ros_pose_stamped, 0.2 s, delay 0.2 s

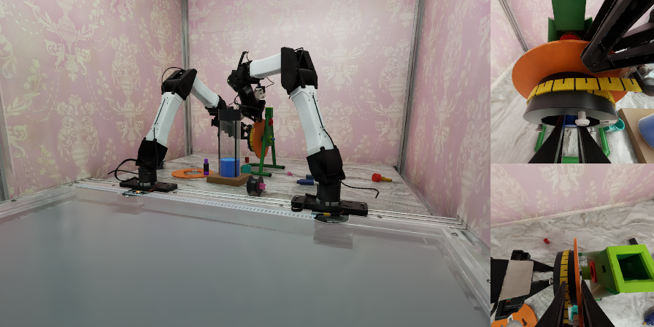R 371 23 229, 74 -8 -66, -16 -99 -6, 21. L 397 57 153, -7 -93 -36, -100 8 -1, 16. Camera -796 -343 273, 92 33 -19, 34 -94 0
right_pose: {position: {x: 0.3714, y: 0.0230, z: 0.2291}, orientation: {x: 0.909, y: -0.084, z: 0.409, w: 0.004}}
right_gripper: {position: 0.0205}
left_pose: {position: {x: 0.3975, y: 0.0567, z: 0.1529}, orientation: {x: 0.557, y: -0.608, z: 0.388, w: 0.412}}
left_gripper: {position: 0.0160}

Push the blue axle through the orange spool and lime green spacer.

right_pose: {position: {x: 0.3592, y: 0.0170, z: 0.2208}, orientation: {x: 0.921, y: -0.058, z: 0.385, w: 0.032}}
right_gripper: {position: 0.0199}
left_pose: {position: {x: 0.3974, y: 0.0567, z: 0.1528}, orientation: {x: 0.558, y: -0.608, z: 0.387, w: 0.412}}
left_gripper: {position: 0.0000}
